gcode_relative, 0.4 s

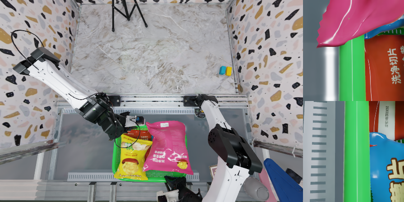R -410 -74 96, 15 61 -78, 98 -2 17, 18. L -151 87 93, -23 -58 -78, -96 2 27, 18. Camera -122 0 693, 18 0 -98, 0 -100 0

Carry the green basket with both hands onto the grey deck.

T1 G91 G1 X-1.6 Y0.7 Z0.4 A0.2 B0.3 C0.0 S0.0
T2 G91 G1 X-0.5 Y0.4 Z2.3 A-0.4 B0.4 C-0.1 S0.0
